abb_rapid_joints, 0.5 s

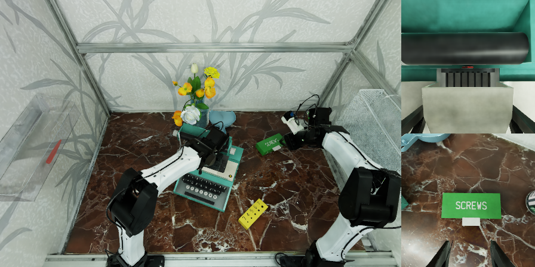R joints -5 105 84 -38 -18 -27, 459 -293 131, 50 26 -82, 46 -89 0, 49. L joints -39 108 86 -41 -10 -17, 369 35 112, 43 -16 -89, -35 -94 0, 95. Camera -79 74 873, 61 0 -79, 0 -100 0
T_ROB_R: MoveAbsJ [-4.9,105.5,83.6,-37.6,-17.9,-27.3], vmax, fine, tool0;
T_ROB_R: g_MoveTo 49.1;
T_ROB_L: MoveAbsJ [-38.7,108.0,85.5,-40.7,-10.1,-16.7], vmax, fine, tool0;
T_ROB_L: g_MoveTo 95.4;

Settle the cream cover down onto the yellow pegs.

T_ROB_R: g_MoveTo 49.7;
T_ROB_L: MoveAbsJ [-32.8,92.0,80.5,-43.0,-7.0,-9.1], vmax, fine, tool0;
T_ROB_L: g_MoveTo 39.4;
